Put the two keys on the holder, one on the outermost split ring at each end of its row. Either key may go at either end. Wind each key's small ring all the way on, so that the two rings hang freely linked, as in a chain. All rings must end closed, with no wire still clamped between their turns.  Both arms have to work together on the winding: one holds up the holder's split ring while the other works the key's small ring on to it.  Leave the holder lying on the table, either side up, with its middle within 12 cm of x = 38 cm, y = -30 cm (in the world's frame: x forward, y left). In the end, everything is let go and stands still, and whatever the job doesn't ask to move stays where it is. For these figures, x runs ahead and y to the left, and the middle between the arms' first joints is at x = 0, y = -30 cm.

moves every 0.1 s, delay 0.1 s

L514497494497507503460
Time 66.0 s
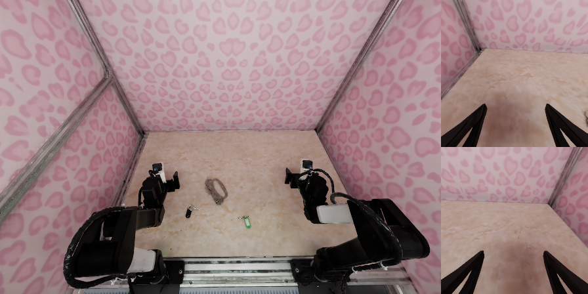C550 R590674366506529595600494495091 L432676363496537593600496506092

L528493488495513505460
L527492489496513505460
L532491487495516506470
L535498484491519507480
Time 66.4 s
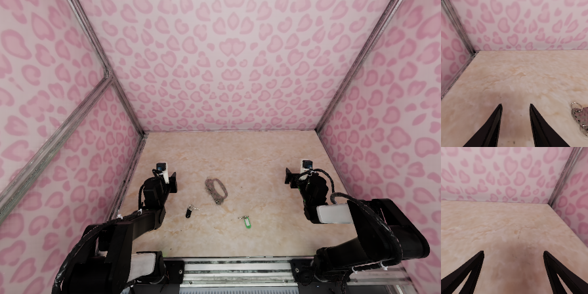C550 R590674366506529595600494495091 L438673360503539592600500496028

L531498487492517506494
L534493488493518507500
L537492487492519508500
L532493489494517506500
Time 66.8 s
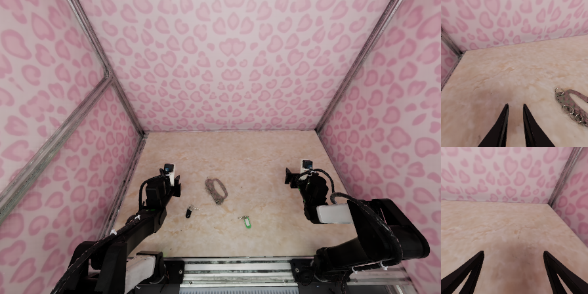C550 R590674366506529595600494495091 L449672355515547587598506480023

L533491487494518506500
L535493484492519507500
L530493487494516506500
L534492486494518506500
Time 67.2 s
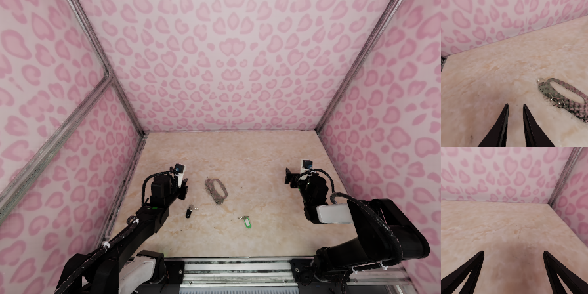C550 R590674366506529595600494495091 L459670351526553580592510463023

L535496483493519507500
L530496486494516505500
L533495484494517506500
L534496482493518506500
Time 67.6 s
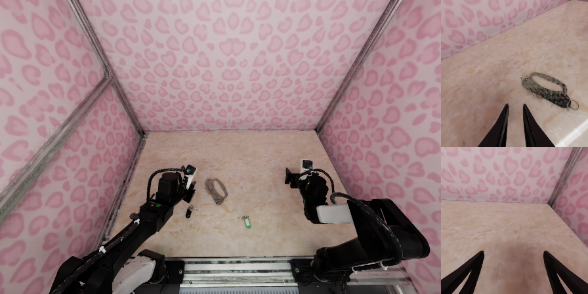C550 R590674366506529595600494495091 L467670347534561572585513449023

L529495485495516505500
L530498484494517506500
L533504481492518507500
L529503485494516505500
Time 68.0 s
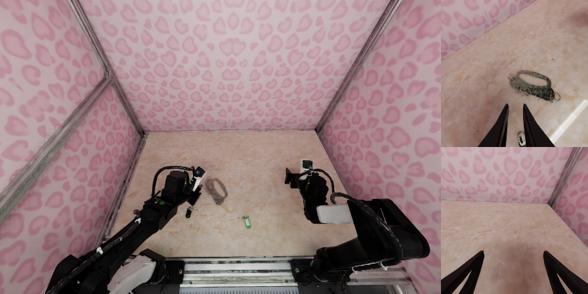C550 R590674366506529595600494495091 L477670342541567562574515435023

L531504483494517505500
L532505481493518506500
L528502485494515505500
L531503483494517505500
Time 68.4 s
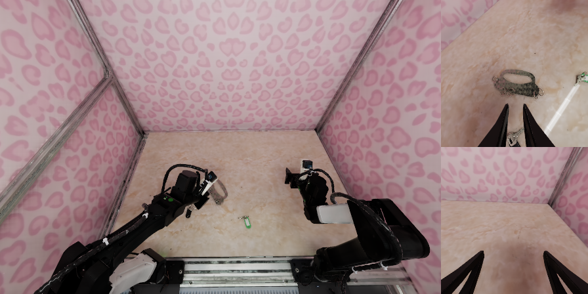C550 R590674366506529595600494495091 L487672336546574550561515422023

L532506481493518506500
L527505484493515505500
L530507481493517505500
L531508480492518505500
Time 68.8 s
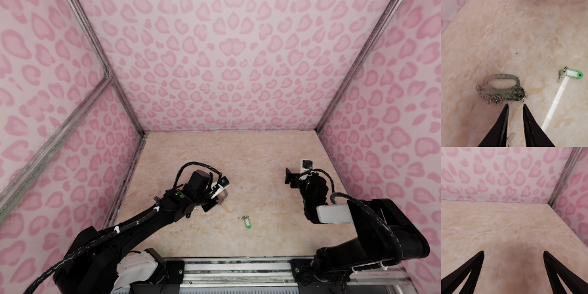C550 R590674366506529595600494495091 L494675332547579539549514414023

L526506483493516504500
L529508480492517505500
L531508478492519506500
L526506482493516504500
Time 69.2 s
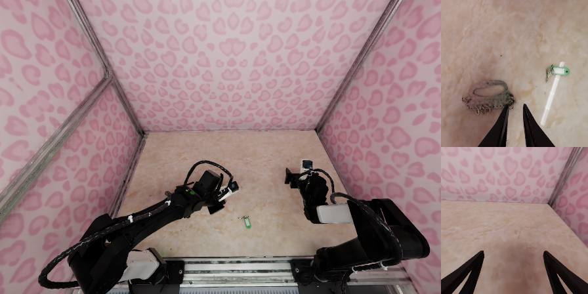C550 R590674366506529595600494495091 L503678328547584527533511406023

L526508480492516504500
L522508480492515505500
L524507481492515505500
L518505483493512503500
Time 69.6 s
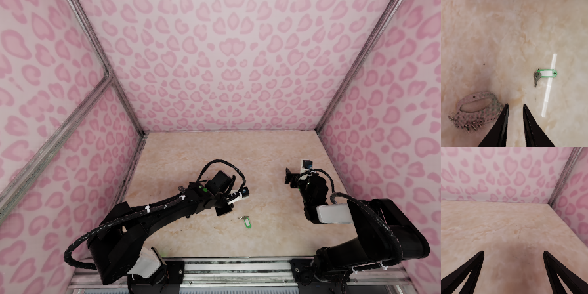C550 R590674366506529595600494495091 L512681323545588515517508402023

L513504484493510503500
L511504485494509503500
L514503485494510502500
L512503486494509502500
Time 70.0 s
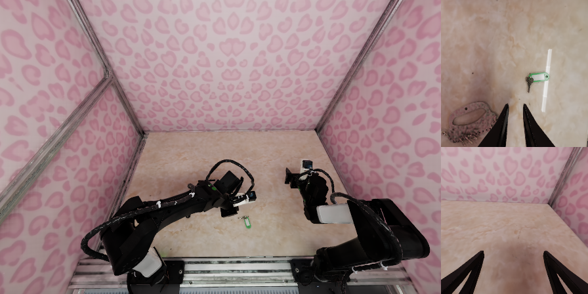C550 R590674366506529595600494495091 L515682321543590510511506401023

L510503487494508502500
L509503488494507502500
L509503487494507502500
L509503487494507502500
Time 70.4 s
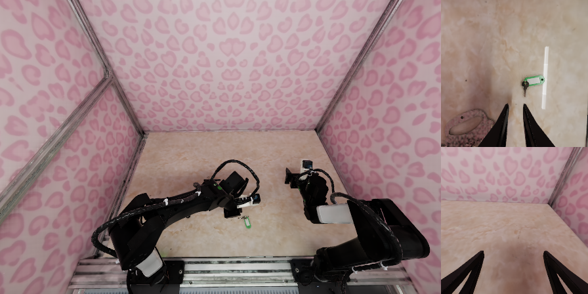C550 R590674366506529595600494495091 L518683319542591506506504400023

L507502488494506501500
L504501490495505501500
L502500491495503500500
L502500492495503500500
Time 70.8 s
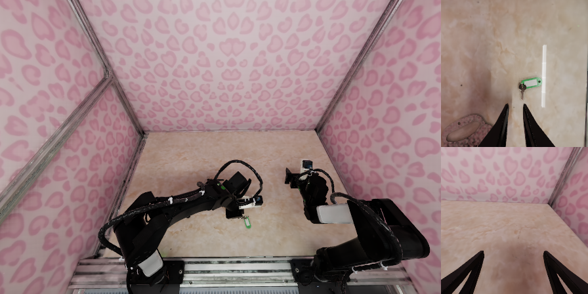C550 R590674366506529595600494495091 L519684318541591504503503400023

L502499492496503500500
L502500492496503500500
L501500493496502500500
L501500495497501500500
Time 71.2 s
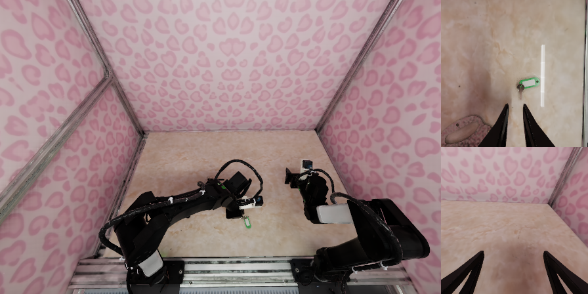C550 R590674366506529595600494495091 L520683317541591501501501400023

L500500497
hold
hold
hold
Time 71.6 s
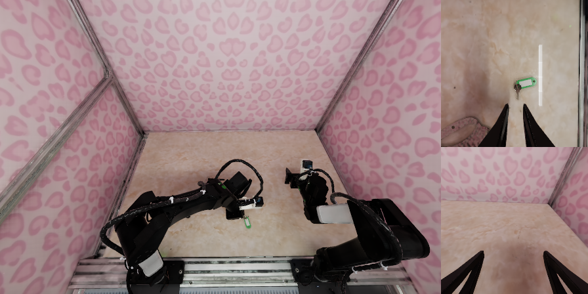C550 R590674366506529595600494495091 L520684316541591499500499400023

hold
L504505500499497501492
L507510500497495503492
L509513500495493503500
L507513501495491504500
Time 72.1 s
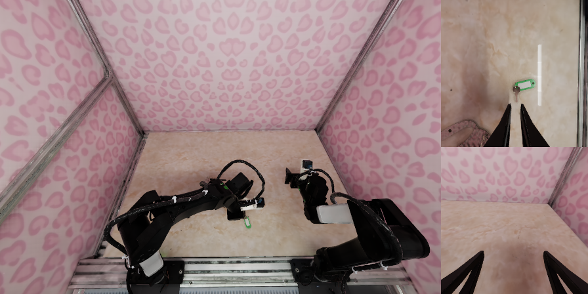C550 R590674366506529595600494495091 L522686315539592497501496400015

L504510501496491503500
L503506502497493502500
L502506502498493502500
L503507503498493503500
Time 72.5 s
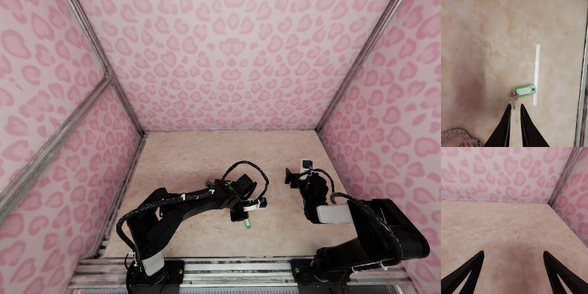C550 R590674366506529595600494495091 L523688315538592495506492401015

L503508502497493503500
L503509502497493503500
L500507502498494503500
L499504501499495502500
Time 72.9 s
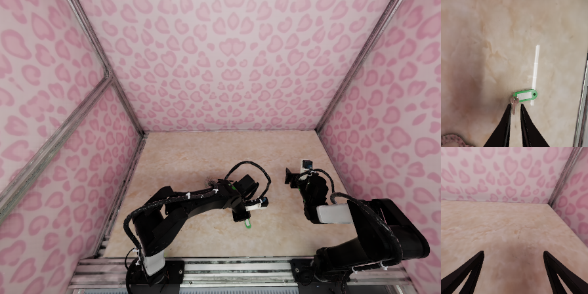C550 R590674366506529595600494495091 L525690315536593494510489401015

L498502502500496502500
L498501502500497502500
L498501502500497502500
L498502502500497502500
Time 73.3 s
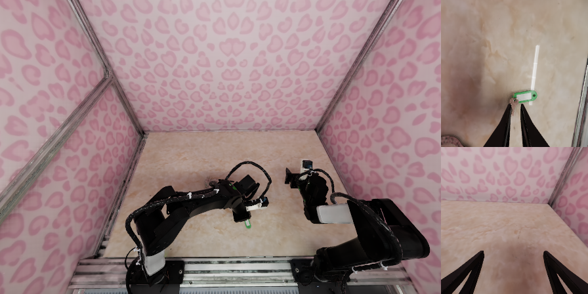C550 R590674366506529595600494495091 L525690315536593494512489401015

L497503502
L497503502
L498502502
L498501501
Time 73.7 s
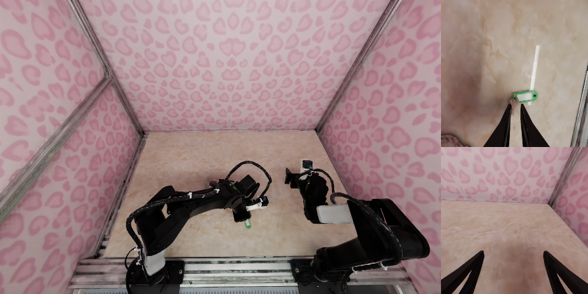C550 R590674366506529595600494495091 L525691315535593494514489402015

hold
hold
hold
hold
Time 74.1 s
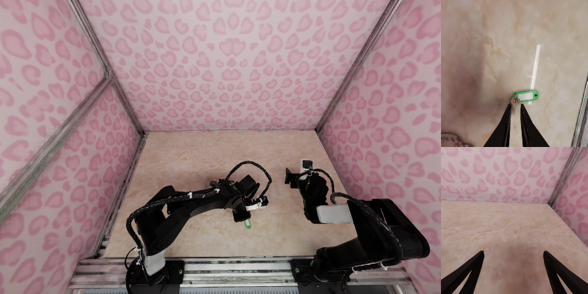C550 R590674366506529595600494495091 L525691315535594495514489402015

L501502500
L502505500
L503507500
L504508500
L505505501
L504502501
